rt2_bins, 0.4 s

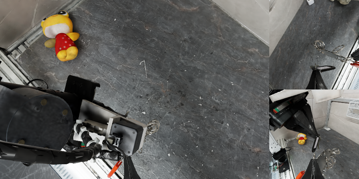R 120 -14 372, 52 83 -19, 85 -53 0, 1. L 160 56 382, 50 -44 -74, -83 -48 -28, 2. Camera 145 -2 750, 19 18 -97, 70 -71 0

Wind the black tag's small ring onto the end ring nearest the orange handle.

0 128 128 128 128 128 128 255 128 128 129 128 129 128 255
